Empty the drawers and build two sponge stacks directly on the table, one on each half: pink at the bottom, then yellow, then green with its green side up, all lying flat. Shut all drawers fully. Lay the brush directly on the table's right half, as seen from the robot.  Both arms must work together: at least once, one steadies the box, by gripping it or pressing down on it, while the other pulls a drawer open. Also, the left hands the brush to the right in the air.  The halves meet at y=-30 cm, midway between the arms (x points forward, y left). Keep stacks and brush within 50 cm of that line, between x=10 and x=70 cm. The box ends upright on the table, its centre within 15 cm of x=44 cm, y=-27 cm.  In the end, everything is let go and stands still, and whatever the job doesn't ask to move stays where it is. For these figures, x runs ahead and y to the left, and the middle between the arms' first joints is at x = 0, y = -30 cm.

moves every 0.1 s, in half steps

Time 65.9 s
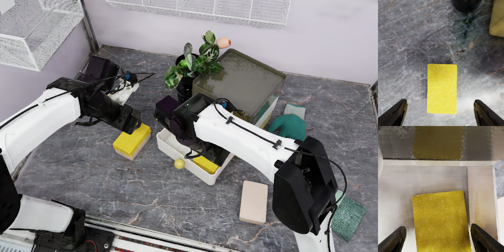C554 R516666352536587534577493437080 L454658373522588543588502452080

R494532499492496494500 L507424503
R493526497492496494500 L503468493
R495526497492496494500 L501498487492502500500
R495526497492496494500 L502500491494502499500
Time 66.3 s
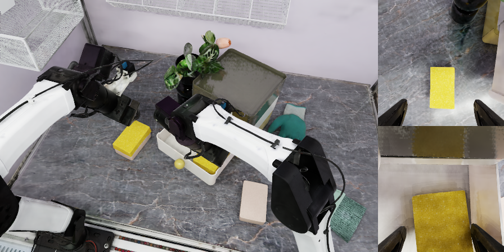C554 R516666352536587534577493437080 L454652374522587544588502452080

R495526497492496494500 L503498497
R495522497492498494500 L504496499
R497514497495498497500 L504494501
R500504498 L505494503
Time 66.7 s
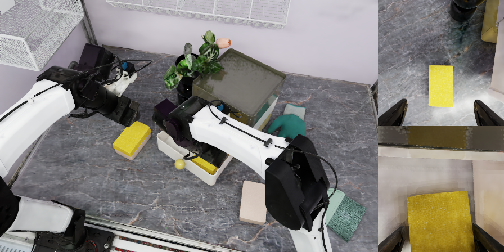C554 R516669353538587532577489437080 L454652373523587543588501452080

L503496503
hold
R499502496
hold
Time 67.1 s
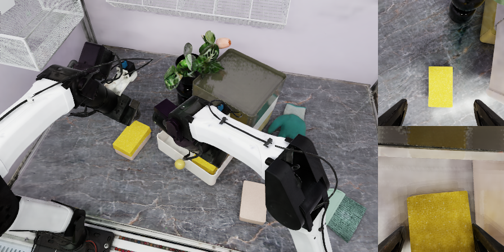C554 R516669353538587532577489437080 L454651373523587543587500451080

hold
hold
hold
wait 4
R500502498498498500470 L500500500500500500480
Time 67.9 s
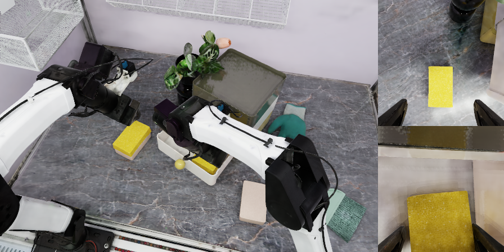C554 R516669353538587533577490437080 L454651373523587543587500451080

R500504498498498500470 L500500500500500500480
R496500501500500502484 L500500500500500500489
R495498503503502503492
R493470504508502508492
R491440504513502513492
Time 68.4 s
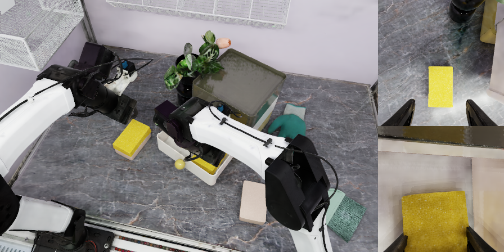C554 R516670352539587531578487439059 L454651373523587543587500451061

R488410503519502520490
R489382505526504525490
R497366497528494522490 L536492488511500495500
R509366486526482517490 L570482476521500491500
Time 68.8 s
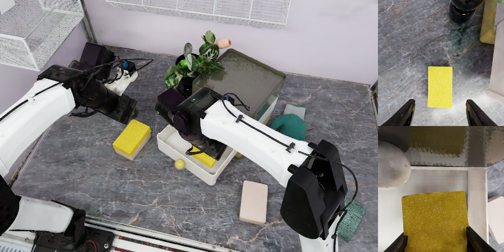C554 R515657351528588538581500441059 L457651372524587543587500451061

R552400449513470503490 L602476444529506485500
R590436420504462489490 L608470426534508480500
R610472405498456484490 L601476420533502474500
R609486409500454484490 L597484422531496472500
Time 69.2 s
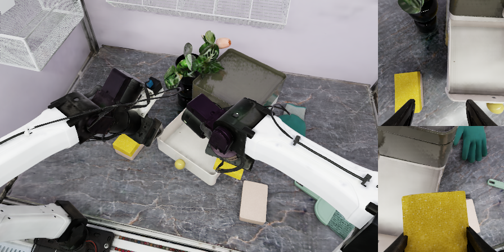C554 R529649336523588541591495460059 L476649357538578549579500439061

R584520436509464494490 L589508422523492476500
R560548458517472502490 L583526424520488481500
R533592484515486505490 L561534433515490486500
R515618501513496505490 L542532443514492491500
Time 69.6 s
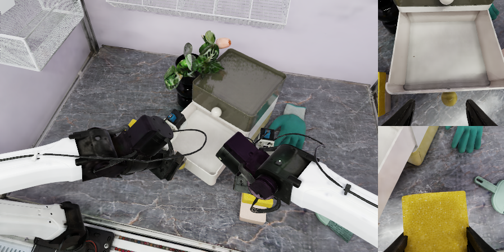C554 R541659324519588543596491475059 L490654341545574551575500434061

R501608514511502504490 L519518477513488493500
R499590515509506502490 L504506501511486493500
R491556525513508505490 L499496515509486494500
R490538527514508507490 L497496513507490494500
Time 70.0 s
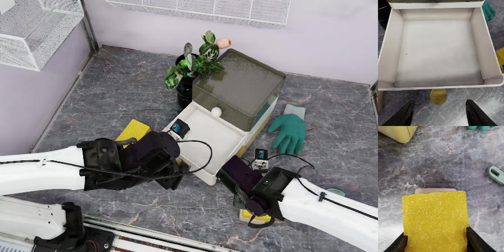C554 R544679321521589541597486479059 L492656337545571553576501435061

R495530522513508505490 L496500511505492497500
R501530514509510502490 L496500509505494497500
R505520511509510502490 L497500507503494497500
R503506514509510502490 L497500505
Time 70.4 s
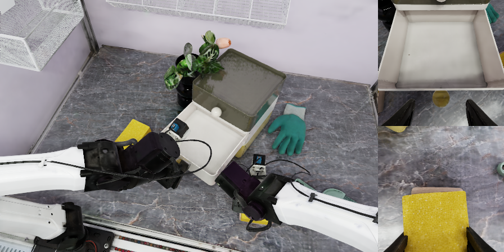C554 R544684321522589541597486479059 L492656338544570556578501437061

R500494516509510504490
R500492516509510504490
R501492514509510502490
R501492514509510502490
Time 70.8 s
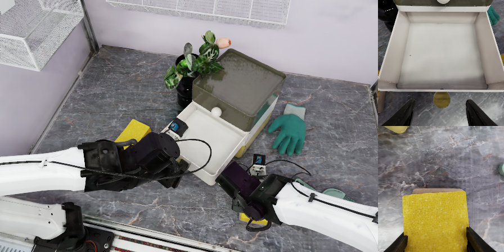C554 R544684322521589541597487478059 L492656338544569557578501438061

R501492512509508502490
R503492512508508500490
R502492510506506501490
R502492508504504499490
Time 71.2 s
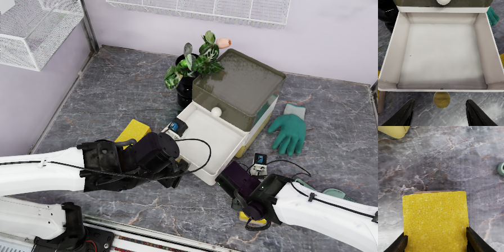C554 R544684323521588543596489476059 L492656338545569557578501438061

R501494506
R499494504
R498496502
hold
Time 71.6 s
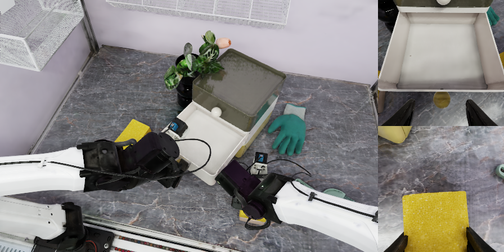C554 R544683323522587544596489474059 L492656338545569557578501438060

hold
hold
hold
R502500498500500498523 L513512505503502495500
R502500498500500498523 L527524512506502488500
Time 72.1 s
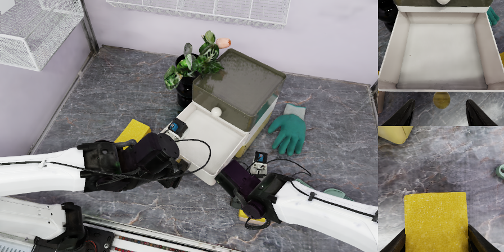C554 R544683324522587544596489474072 L492657338545569557578500438060

R502500498500500500516 L536530524509504486500
L543528535513504487500
R506486492497500497500 L557500553522504479500
R511472487494500493500 L570476564528504471500
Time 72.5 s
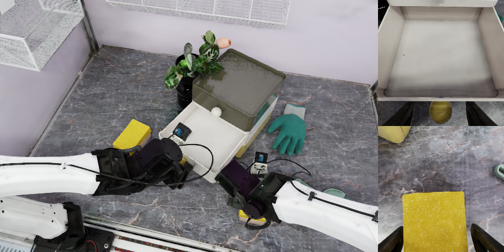C554 R544683323523587543596487474080 L496664343548564560578500438060

R515452484492500494500 L574462573533504466500
R517438484494500493500 L575458577537502465500
R512422489499500496500 L573458576539502464500
R506414492502500498500 L571456576541502464500
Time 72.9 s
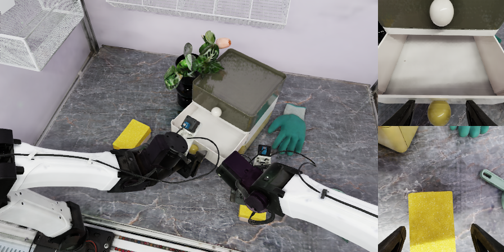C554 R545673323524587542596486474080 L505664353554550568578499438060

R501406496506498499500 L562476574533504472500
R499400496510496500500 L555498569527504482500
R500398490512494499500 L554500568518504490500
R501396487514496499500 L560492566513504493500
